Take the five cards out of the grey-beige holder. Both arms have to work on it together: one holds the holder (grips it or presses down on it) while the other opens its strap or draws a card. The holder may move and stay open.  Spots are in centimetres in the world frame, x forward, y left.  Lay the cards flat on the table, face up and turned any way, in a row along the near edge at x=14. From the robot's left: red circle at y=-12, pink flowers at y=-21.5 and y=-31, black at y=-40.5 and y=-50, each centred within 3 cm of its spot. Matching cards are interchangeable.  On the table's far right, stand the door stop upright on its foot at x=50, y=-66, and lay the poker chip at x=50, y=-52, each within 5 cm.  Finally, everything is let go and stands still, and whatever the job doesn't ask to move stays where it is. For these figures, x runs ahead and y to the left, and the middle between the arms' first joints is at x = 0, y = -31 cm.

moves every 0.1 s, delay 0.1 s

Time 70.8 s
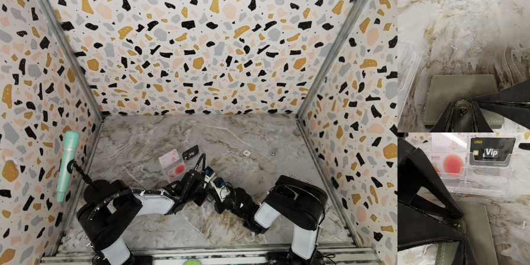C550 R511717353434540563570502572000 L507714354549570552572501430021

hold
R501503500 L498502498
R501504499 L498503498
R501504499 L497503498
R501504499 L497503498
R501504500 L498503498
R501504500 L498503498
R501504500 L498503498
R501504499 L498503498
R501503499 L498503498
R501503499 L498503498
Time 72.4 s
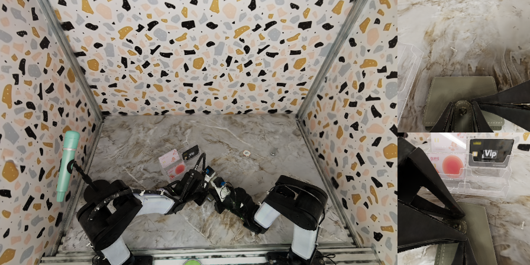C550 R511717353434540564570502571000 L508713354550569552572501430021

R501503500 L499501499
R501503500 L499501499
R501503500 L498501499
R501503500
R501503500
R501503499
R501503499
R501502499
R501502499
R505502494498500495500 L497502497500500501504
R510502489497500492500 L496504495
R514505485494500489500 L493507493
R516508482492500488500 L489510493
R513513484492500489500 L485513496500497503500
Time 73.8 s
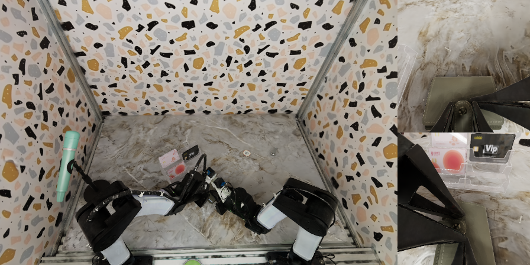C550 R513717351436546562570501571000 L509713352553568550570498428021

R511518487493501491500 L482515498501496504500
R509521490494501492500 L481515501501495505500
R509524490494501493500 L481514501501495506500
R510522492494501493500 L476513497503494503500
R510521492494501494500 L472512493506494501500
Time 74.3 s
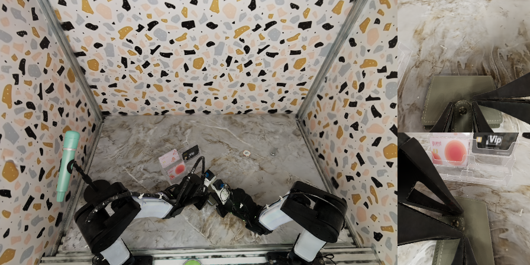C550 R514718348438550560570499572000 L509714350555567549569496427021

R511520493494501493500 L469512490509495498500
R512520495494502493500 L469512491510494497500
R514519497495503493500 L471514493509494498500
R515517498496504493500 L472517495508494500500
R515516499497504493500 L475517499505493503500
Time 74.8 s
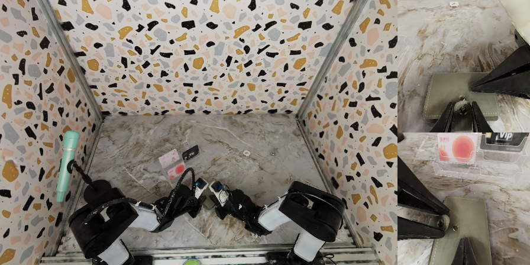C550 R513719346436551557567502574000 L504714344563556555568496427021

R515516499497504493500 L477519501502493506500
R515516499497504493500 L479520503500493508521
R515516499497504493500 L479521503500493508521
R513512500498504494500 L478520505500492508513
R513512500498503494500 L475521509500490509500
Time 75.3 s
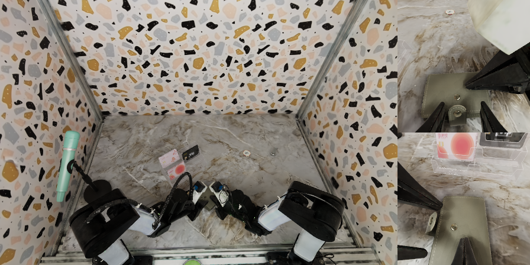C550 R513720346437552557567501574000 L505714342567551554565495424040

R513512500498503494500 L476520509500490510500
R513512500498503494500 L480514511501491508500
R512505500496503493500 L484508510501492506500
R512498501495503492500 L488506507501493504500
R514496496496503493500 L493503503496496507500
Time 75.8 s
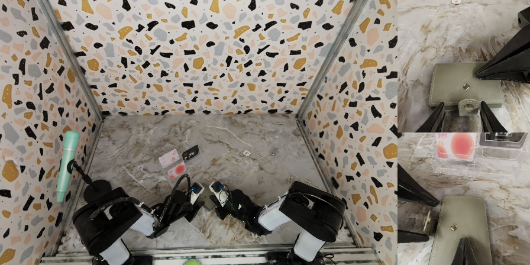C550 R513720346438554556568501574000 L500718343561555557569499428041

R513494491498503496500 L496501501492497511500
R509495486501502500500 L498499502487498515500
R505495483502500502500 L499498503485498517500
R503498484504499505500 L498500501489498513500
R500501485504497507500 L495502498492498508500
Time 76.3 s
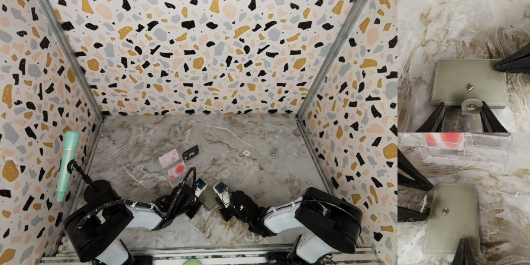C550 R520720344445559559572497569000 L501717344552568552570500429041

R497503488503496507500 L493503496496499505500
R494504490502496506500 L495500497498499502500
R494504490501495504500 L498496500
R494504490499495503500 L499494501
R495505489498495501500 L500494502
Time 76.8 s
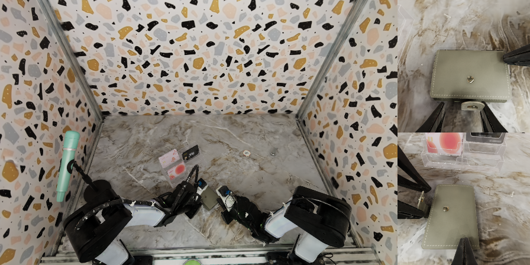C550 R520720343443551564573497568000 L499719343548574548570501429041

R495505489497495500500 L501495502
R495505489497495500500 L502495503
R495505489497495500500 L503495504
R495505489497495500500 L503495504
R495505489496495500500 L503495504
R495505489496494500500 L503495504
R495506489496494500500 L502496503
R496506489497495500500 L502496503
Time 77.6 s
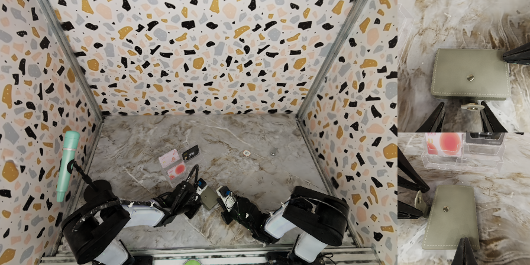C550 R520720343442550565574497568000 L499719343547574548570501429041

R496505489497495500500 L502497503
R496505489497495499500 L501497503
R495505489496495499500 L501498502
R495506489496494499500 L501498501
R495506489496494499500 L501498501
R495506489496494499500 L501498501
R496506489496495499500
R496506489497495499500
R496506489497495499500
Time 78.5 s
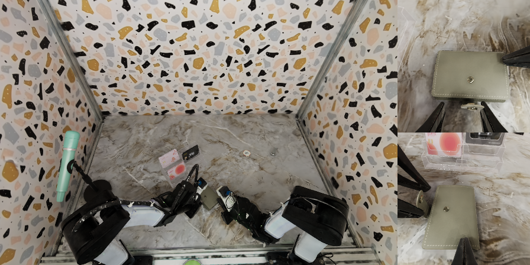C550 R520720343442550565574497568000 L499718343548573548571501429041

R496506489496494499500
R495506489496494499500
R495506489496494499500
R496500493497495499500 L500504492499503501500
R497494496497495499500 L500507485499506501500
R499492493497494499500 L500512486499506501500
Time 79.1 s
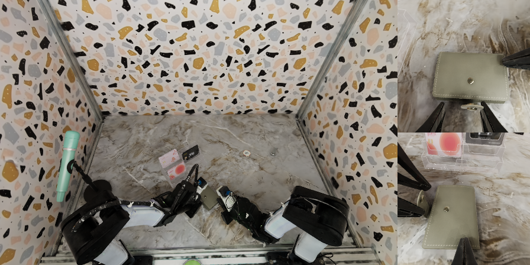C550 R520720343443550565574497568000 L499718344548573549571501430041

R500491490497493500500 L499519486498505501500
R497491490499493502500 L499523487497505502495
R487479497503494508500 L499526487496505504495
R479471502506494512500 L498524486496505504492
R479471503506494512500 L497521485496505504493
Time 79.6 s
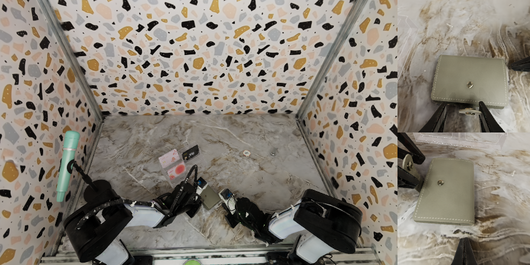C550 R526725340449562559573495568000 L500718344550569551571501430035

R478471503506494512500 L496520484495505505492
R478471503506494512500 L495520484495505505492
R479472503506494512500 L495521483495505505492
R480472505507496512500 L495519484495504505492
R482472507507497512500 L497512489496503503492
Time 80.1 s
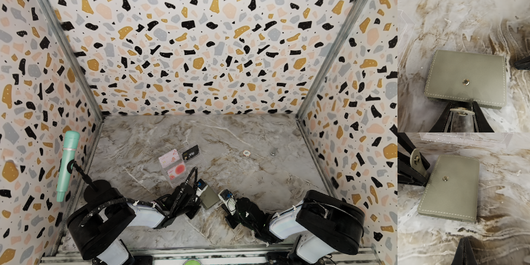C550 R525725338446563556570497571000 L500720344550570551570501429022

R484473510508499511500 L498511490496503503495
R486474511508500510500 L498511490496503503495
R488478510507501509500 L499510494496502503506
R490481509506501508500 L499510497496500503500
R492484508505501506500 L500509501496499503500
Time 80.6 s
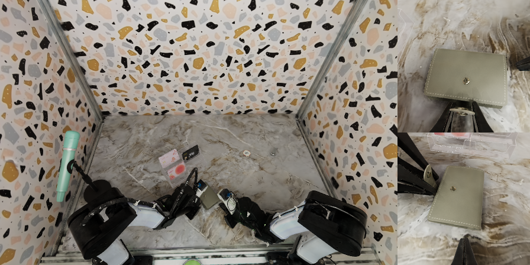C550 R523722339442559556569499573000 L500721343550570551570502428021

R494488506504501504500 L501508505496498503500
R496493504502501503500 L502505509497496502500
R498497502 L501504510497495501500
R502504500 L498504508497495502500
R504510498 L497504506497495502500
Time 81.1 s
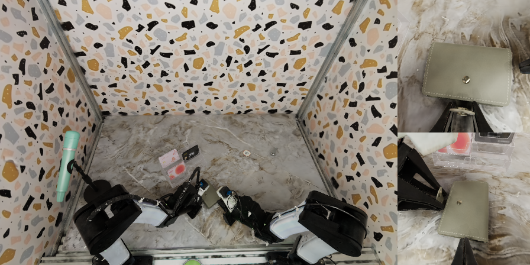C550 R520718340439553559569500573000 L501722345549571550570502428021

R505515498 L496504505497495502500
R506520497499501497500 L495504505497496502500
R507518496498501497500 L495504505497496502500
R506512497 L495505504497496502500
R505508497 L495505504497496501500
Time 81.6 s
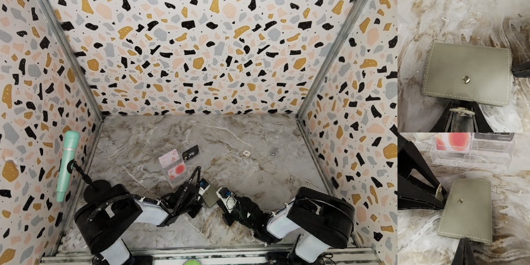C550 R520720341438552559569500572000 L502722345549571550570502428021

R506509496 L495505504497496501500
R507510496498500497500 L495504504497496501500
R507511496498500497500 L495504504497496501500
R506510496498500497500 L495504504497496501500
R504508496 L495504504497496501500
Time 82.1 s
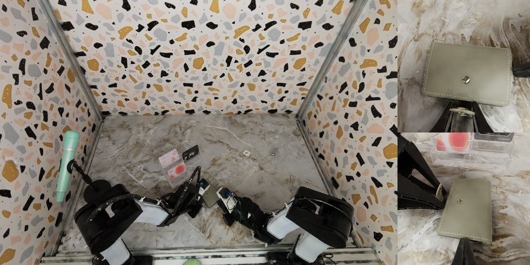C550 R521721341439552559569500572000 L502722345549571550570502428021

R502503498 L495504504497496501500
R502502499 L495504504497496501500
R501502499 L495505504497496501500
L495505503497496501500
L495504503497496501500
L495504503497496501500
R499504495500508500500 L496504501497496501500
R497508490500516499500 L497503498497496501500
R495508490500515500500 L497503499497496501500
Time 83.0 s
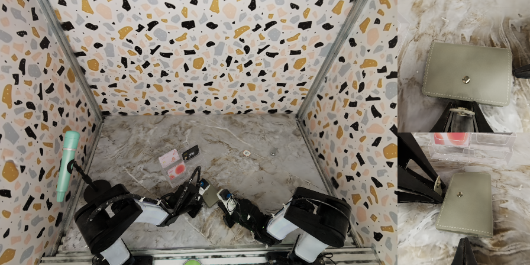C550 R521723338441554560570498571000 L502722345549571550570502428021

R497504500501513502500 L496503499497496502500
R500500510501511503500 L496503499497496502500
R500502510500507502500 L496503499497496502500
R499502508500504501500 L496503499497497502500
R498503506 L496503499497497502500
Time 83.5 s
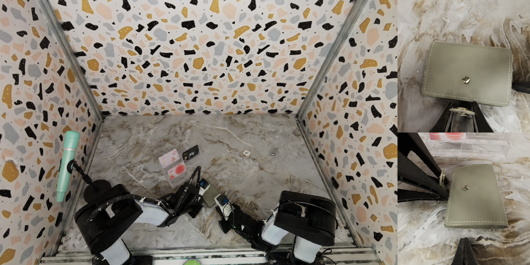C550 R519725337447553566577498564000 L502722345549571550571502429021

R496503507 L496503499497497502500
R495503508 L496503500497497502500
R495503509 L496503499497497502500
R496503508 L496503499497497502500
R497502506 L496504499497497502500
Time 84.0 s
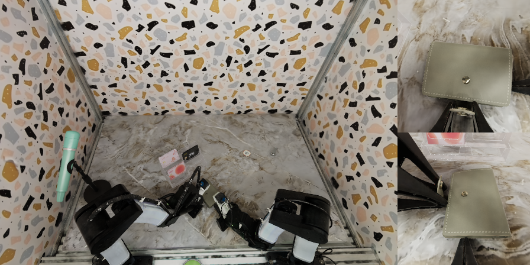C550 R517725339447552567578499562000 L502722345549571551571502430021

R497502504 L496504499497497502500
R497498504 L496504499497497502500
R496495504500500500500 L496504499497498502500
R496491504 L496504499497498502500
R495487506502500501500 L496504499497498502500
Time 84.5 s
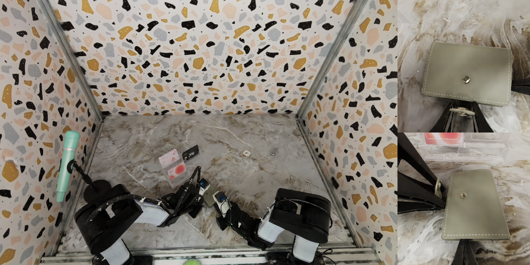C550 R517725339448552567578498562000 L502722345548571551571502430021

R494484508 L496504499498498502500
R494482510 L496504499498498502500
R495481513500500500500 L496504499498498502500
R495478515498499500500 L496504499498498502500
R499474518493503497500 L496504499498498502500
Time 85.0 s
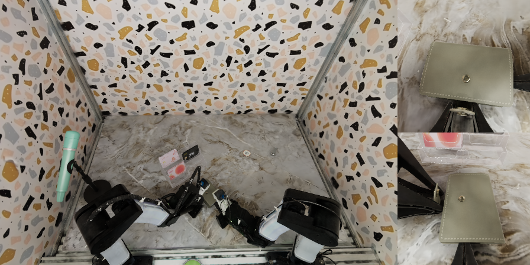C550 R518723341449554567578497562000 L502722345548571551572501430021

R503471522489508494500 L496504498497499502500
R510473526485517492500 L496504497
R518478529482526491500 L498504496498502501500
R527491530479533491500 L500503495498503500500
R535504529476537490500 L501502495498503500500
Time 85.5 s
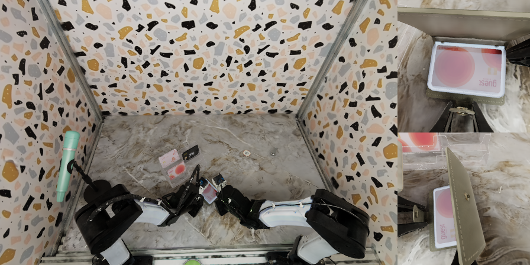C550 R520715349465569563587499550000 L501722346545572553575502433021

R544525523473538489500 L501502496498503500500
R548540516470538489500 L501501496
R541539508472538492500 L502501497
R529532505475537496500 L501501497
R517520499482528499500 L501501497
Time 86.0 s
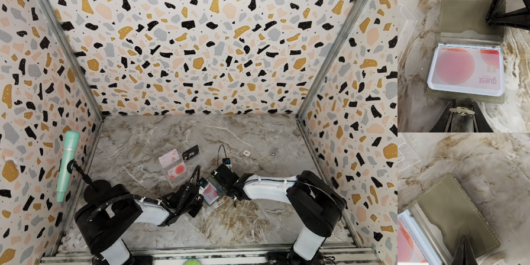C550 R530722362499587549600499505000 L501722346546573552573502432021

R511512495487520500500 L501500498
R511510490490512499500 L501500498
R511509490492508498500
R511509490492505497500 L501500499
R511508490493503496500
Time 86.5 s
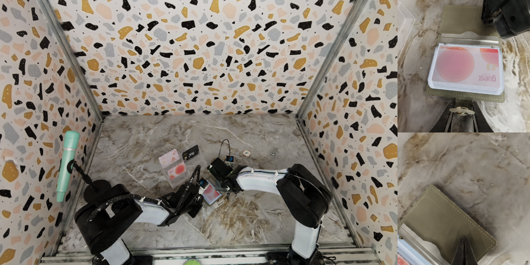C550 R531724363505591542599501486000 L501722345546573551573502432021

R505501492487512498520 L501500499500500499523
R500494493482521500520 L501500498500500499523
R490488491478530503540 L501492503504506497514
R485485485478535504531 L500484509507512495500
R484489479477538506540 L501481510508510494500
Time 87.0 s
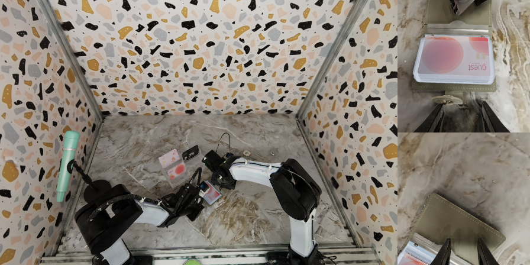C550 R527722365508596528594502467039 L501725341549576543567498426043

R487495476477539507533 L503478513509505494500
R494502475478538508531 L505479515510500495500
R497505477480537509516 L505479518510497496500
R501502483485527506507 L503479521510495496500
R502499489490517503500 L503479521510495496500
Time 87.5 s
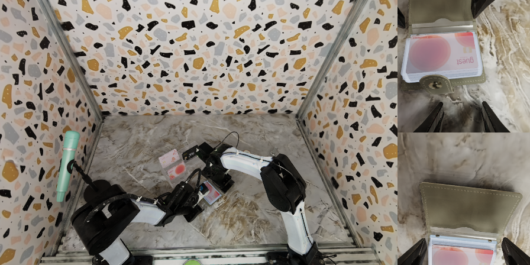C550 R520721361503600504571501430091 L501724339555575536559495419043

R501496492494509501500 L503479522510494496500
R501496494496504500500 L503479522511494496500
R502496495497502499500 L503480522510494496500
R502496496 L503481521510494496500
R502498497 L503485518508495496500
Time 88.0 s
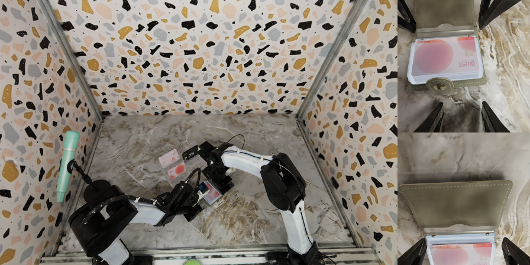C550 R519721359500600498563499422091 L501722340556574538559497420043

R502499498 L503489513505497497500
L503493508503498498500
L503496504
L503498501
L502499499
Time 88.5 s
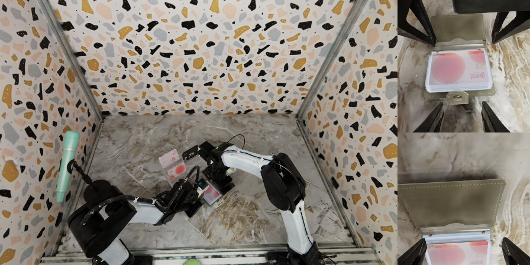C550 R520721359501600497562497422091 L501719344556570545562501422043

L501500498
L501501498
L501501498
L501501498
L500501498
L499502499
L499502499
L499502499
L499502499
R494502503501497500500 L499501501499499501500
R488503504502495501500 L499499503500497501500
R489507503502495501500 L500501504500496500500
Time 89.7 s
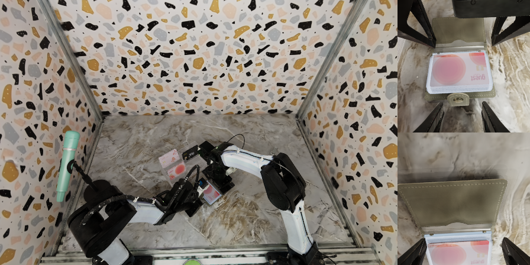C550 R519720359501600498563498422091 L502719345556570545563500422043

R492510499501496500500 L500504504500495500500
R495511497 L501505502500497500500
R497510497 L501505501
R498508497 L501504501
R500507497 L501503501
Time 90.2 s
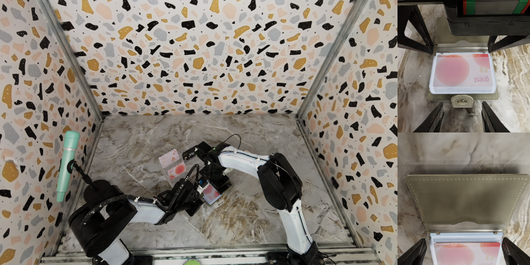C550 R516722360500600499565499424091 L501719346554570547566500425043

R501507497 L501504500
R501506497 L502504500
R501506497 L501503500
R502506496
R502505497
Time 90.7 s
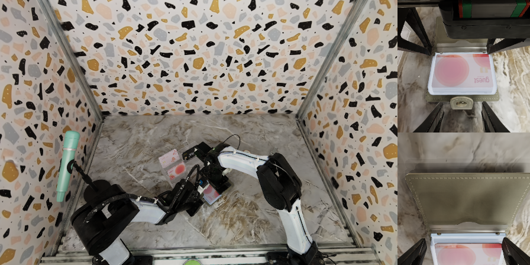C550 R516723360500600499566500425091 L502720346554570548566500425043

R502503498
hold
hold
hold
hold
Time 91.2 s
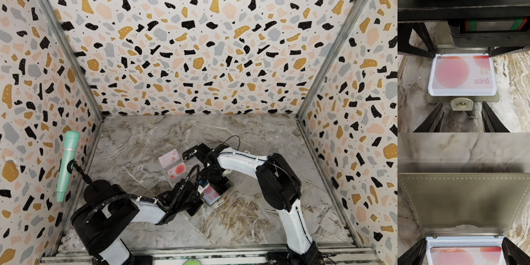C550 R516724359501600499566499425091 L502720346554569548566500425043

hold
hold
hold
R500499500500500500495
R500499500500500500495
R500499500500500500494
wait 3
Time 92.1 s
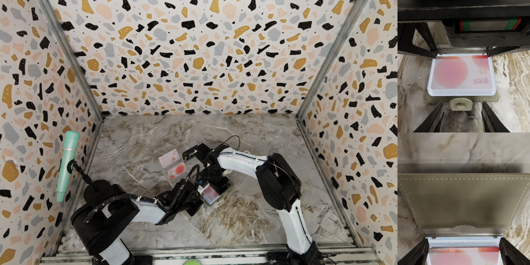C550 R517724359501600499566499425085 L502720346554569548566500425043

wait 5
R501498502495500505500
R502497503491500511500
R503496504486500517500
R504495505483501520500
R503495504484500519495
R499495501485499518495
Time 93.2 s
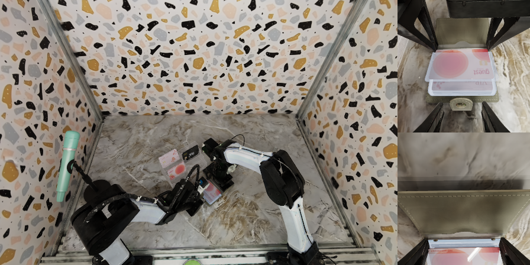C550 R519723361488599488565498424084 L502720346554569548566500425043

R494495498489498514495
R493494496493498510507
R493494497496499507500 L506500505
R495495498497500505500 L511500511
R496495499497500504500 L517500516
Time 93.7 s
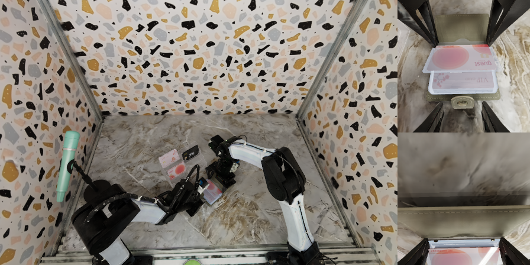C550 R519723361478595479566498425084 L502721346553570547566500425043

R497495500498500504500 L522495520
R497496501498500503500 L519495517502500498500
R498498501 L514497512
R498498501 L508501506
L504505502
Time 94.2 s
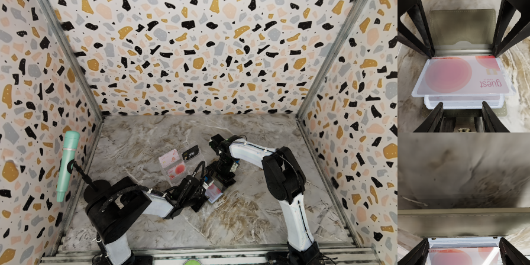C550 R519722361476594477566498425084 L506722350553571547566500425043

R498499500 L503505501
R497499499 L502505500
R497499499 L501505499
R497499499 L501505499
R497499499 L501505499
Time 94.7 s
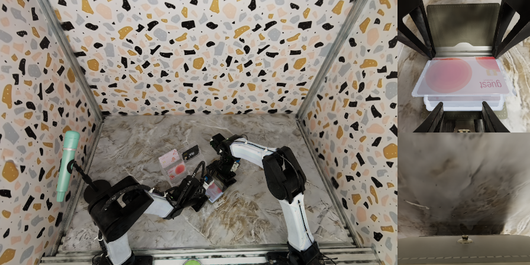C550 R519722362476594477566498425084 L507722351554569548566501425043

R497500498 L501505499
R497500499 L501505498
R498500499 L501505499
R498500499 L501505499
R498500499 L501505499
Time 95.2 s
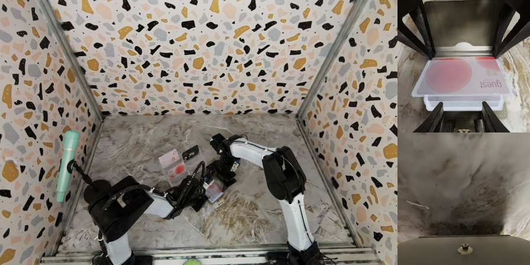C550 R519722362476594477566498425084 L507723351554569548566501425043

R498500499 L501505498
R498500499 L501505499
R498500499 L501505499
R498500499 L501507498
R498500499 L501509499
R498500499 L501509498
R498500499 L501508498
R498499498 L500508498
R498499499 L500508498
R498499499 L500508498
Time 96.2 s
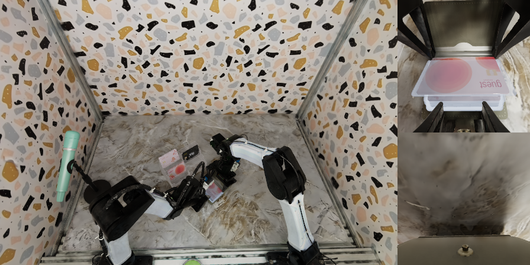C550 R520722362476594477566498425084 L507723351554568549566501425044

R498499499 L500508498
R498499499 L500508498
R498500499 L500508498
R498499499 L500508498
R498499499 L500508498
R498499499 L500508498
R498499499 L500508498
R498499499 L500508498
R498500499 L500502497
R498500499 L499495496
R498500499 L502495499
L506496503
L510495506
L511496507
L511500507
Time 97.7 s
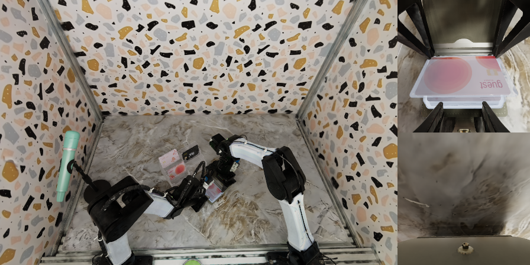C550 R519722362476594477566499425084 L506723351552571547567501425044

L511504507
L511503507
L510502506
L509502505
R499499498 L509502504
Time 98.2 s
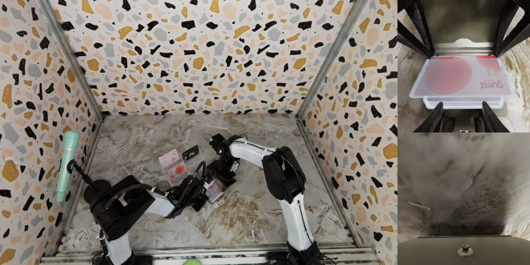C550 R519722362477595478566499425084 L507723352553571548567501425044

R499499498 L509502504
R499499498 L508502504
R499499498 L509502504
R499499498 L508502504
R499499498 L509502504
R499499498 L508502504
R498499498 L508502504
R498499498 L508502504
R498499498 L508502504
R498499498 L508506504
R498499498 L508509504
R498499498 L508508504
R497499497 L507508503
R496498496 L506508502
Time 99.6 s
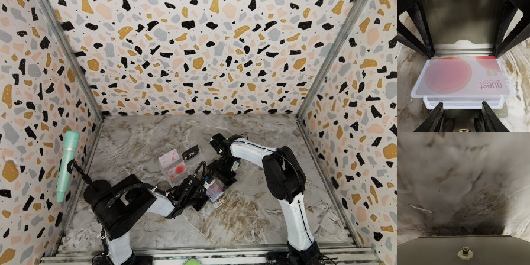C550 R520723363477595479566499425084 L508724352553569549567501425044

R496498495498500502500 L506508501
R495498495498500502500 L505508501
R496498495498500502500 L505508501
R496498495498500502500 L505508501
R495498495498500502500 L505508501
R495498495498500502500 L505508501
R495498495498500502500 L505508501
R495498495498500502500 L505508501
R496498495498500502500 L505508501
R496498495498500502500 L505508501
R498498497498500502500 L501502497
R500498499498500502500 L496496494
R500498499498500502500 L496489494501500498500
R500498499498500502500 L496486494504500495500
